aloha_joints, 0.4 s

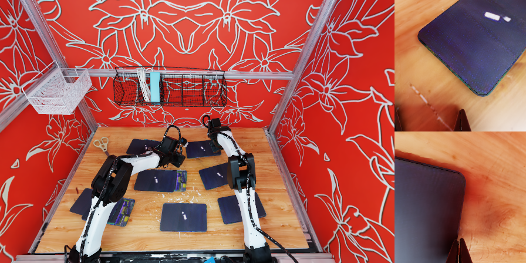R joints 12 148 134 -55 15 -12, 575 -232 22, 38 -20 -90, 29 -90 32, 0. L joints -29 135 96 -11 6 6, 503 -6 14, 52 -41 -75, -61 -79 1, 0. Camera -120 -68 860, 70 -2 -71, -1 -100 3
[-0.515, 2.348, 1.669, -0.187, 0.107, 0.098, 0.00, 0.210, 2.588, 2.336, -0.956, 0.267, -0.215, 0.00]

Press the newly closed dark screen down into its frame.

[-0.508, 2.299, 1.660, -0.121, 0.109, 0.093, 0.00, 0.226, 2.500, 2.362, -0.960, 0.149, -0.147, 0.00]
